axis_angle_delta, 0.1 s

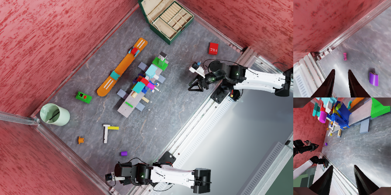R 160 -137 137, 45 73 -50, 24 -65 -72, 47. L 150 462 95, 26 53 -81, 79 -60 -13, 28. Camera 149 255 1323, 13 -16 -98, -77 -64 0

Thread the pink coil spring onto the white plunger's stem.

right position: 0.0 0.0 0.0; gripper: 4.7
left position: 0.5 -0.4 -1.9; rotation: -0.52 0.22 0.83 4.8; gripper: 2.9
